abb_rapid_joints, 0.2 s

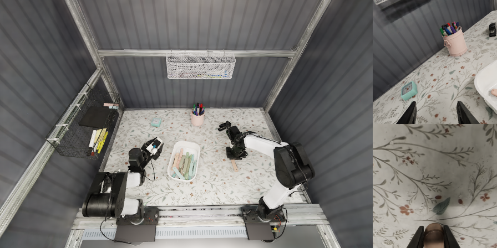R joints 18 99 59 -45 4 19, 295 -213 42, 10 -2 -99, -1 -100 2, 21. L joints -3 80 13 59 25 30, 345 220 152, 88 -46 -13, -47 -77 -44, 46. Camera -129 68 880, 64 -1 -77, -2 -100 0
T_ROB_R: MoveAbsJ [18.0,98.9,59.4,-45.1,3.8,18.8], vmax, fine, tool0;
T_ROB_R: g_MoveTo 20.8;
T_ROB_L: MoveAbsJ [-2.6,80.0,12.8,59.2,25.0,29.9], vmax, fine, tool0;
T_ROB_L: g_MoveTo 45.6;

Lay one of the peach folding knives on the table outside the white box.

T_ROB_R: MoveAbsJ [17.6,101.1,57.1,-37.0,3.8,17.8], vmax, fine, tool0;
T_ROB_R: g_MoveTo 0.0;
T_ROB_L: MoveAbsJ [0.7,82.1,11.6,68.7,37.7,38.0], vmax, fine, tool0;
T_ROB_L: g_MoveTo 45.0;
